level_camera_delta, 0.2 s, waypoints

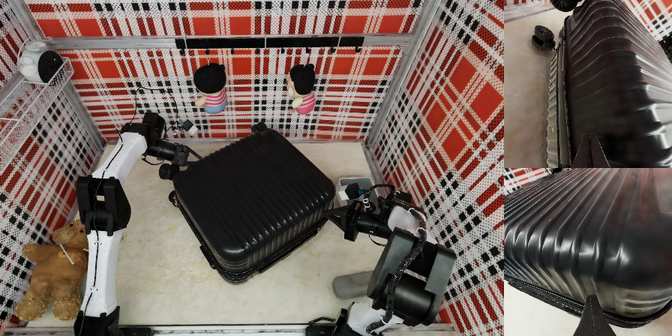R 215 719 420, -82 35 45, 54 19 82, 0. L -175 712 620, 89 46 3, 34 -61 -71, 0. Camera 885, 0 77 64, 100 1 0

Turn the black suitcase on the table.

R505494532514496496500 L518501456481509486500
